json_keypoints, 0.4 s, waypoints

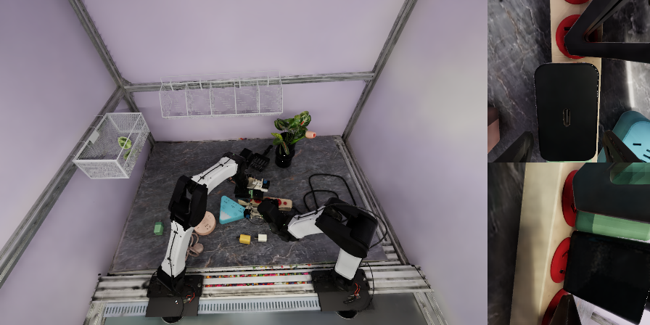R 323 -65 41, 86 11 -50, 49 7 87, 0. L 353 18 56, -8 -27 -96, -98 20 2, 62. Camera -111 26 876, 62 1 -78, -3 -100 -3
{"right": {"points": [220.1, -77.2, 101.2, 318.4, -65.2, 32.6, 328.3, -63.8, 49.9]}, "left": {"points": [362.0, 49.8, 171.0, 312.7, 26.1, 56.7, 392.9, 9.6, 54.8]}}

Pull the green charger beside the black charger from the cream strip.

{"right": {"points": [217.6, -80.1, 94.7, 313.2, -70.5, 22.2, 323.7, -68.5, 39.1]}, "left": {"points": [358.2, 52.2, 171.4, 311.2, 30.5, 55.6, 392.0, 15.2, 54.9]}}
